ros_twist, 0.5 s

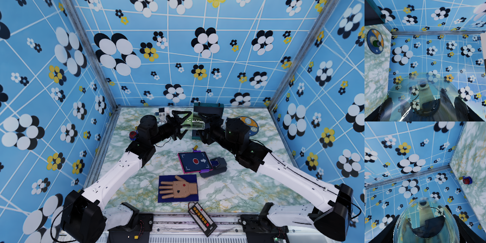R 316 -4 354, 76 63 -18, -27 4 -96, 68. L 326 46 354, 55 -84 -2, 1 -2 100, 80. Camera -119 67 883, 64 0 -77, 1 -100 0

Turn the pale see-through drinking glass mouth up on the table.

right_twist: {linear: {x: -0.001, y: 0.001, z: -0.001}, angular: {x: -0.01, y: 0.00, z: 0.01}}
right_gripper: {position: 0.090}
left_twist: {linear: {x: 0.002, y: 0.000, z: 0.001}, angular: {x: 0.01, y: -0.01, z: 0.00}}
left_gripper: {position: 0.074}
